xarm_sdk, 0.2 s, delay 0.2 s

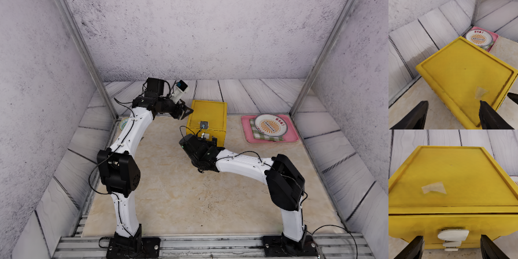R 407 12 195, 91 -17 -38, -17 -98 2, 66. L 499 94 304, 49 -70 -51, -81 -58 1, 60. Camera -143 59 872, 66 0 -75, -1 -100 -1
right.set_servo_cartesian([406.6, 12.2, 195.2, 177.1, -67.6, -7.4])
right.set_gripper_position(647)
left.set_servo_cartesian([498.5, 93.8, 303.9, 178.6, -59.3, -53.2])
left.set_gripper_position(588)

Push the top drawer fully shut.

right.set_servo_cartesian([424.1, 12.8, 191.4, 175.5, -67.1, -5.2])
right.set_gripper_position(649)
left.set_servo_cartesian([498.3, 93.6, 304.0, 178.5, -59.3, -53.3])
left.set_gripper_position(592)
